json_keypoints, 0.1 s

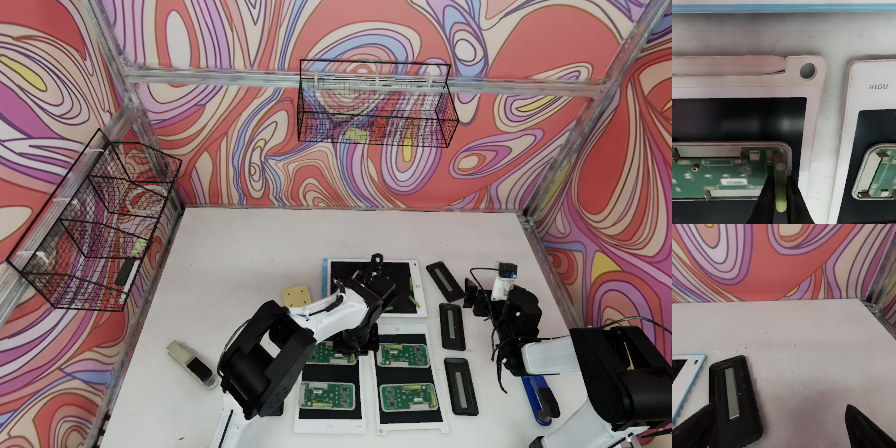R 413 -308 95, 94 -5 -33, -6 -100 -2, 91. L 272 35 26, 1 -1 -100, -4 -100 1, 7. Camera -87 114 894, 66 -4 -75, -3 -100 3
{"right": {"points": [299.7, -301.7, 133.6, 416.5, -253.0, 95.7, 409.5, -363.3, 93.4]}, "left": {"points": [271.0, 36.3, 146.3, 271.5, 21.7, 26.5, 272.5, 48.4, 26.2]}}

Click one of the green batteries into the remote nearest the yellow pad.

{"right": {"points": [299.7, -301.7, 133.7, 416.5, -253.0, 95.8, 409.5, -363.3, 93.5]}, "left": {"points": [269.9, 38.0, 131.1, 266.2, 31.5, 10.9, 267.0, 51.5, 11.5]}}
